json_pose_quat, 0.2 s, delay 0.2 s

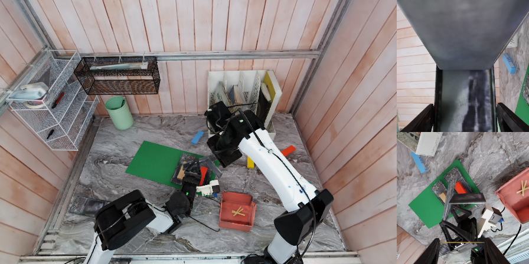R 313 -149 267, 27 11 -96, -84 -46 -29, 51. L 354 -65 144, 94 -33 11, 16 10 -98, 75. Camera -77 -55 889, 63 -4 -78, -9 -100 -2
{"right": {"position": [0.313, -0.149, 0.267], "rotation": [0.118, -0.851, 0.504, -0.090], "gripper": 0.051}, "left": {"position": [0.354, -0.065, 0.144], "rotation": [0.475, -0.343, 0.570, -0.576], "gripper": 0.075}}

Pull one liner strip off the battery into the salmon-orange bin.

{"right": {"position": [0.313, -0.148, 0.269], "rotation": [0.124, -0.852, 0.501, -0.086], "gripper": 0.041}, "left": {"position": [0.354, -0.068, 0.153], "rotation": [0.470, -0.345, 0.558, -0.591], "gripper": 0.058}}
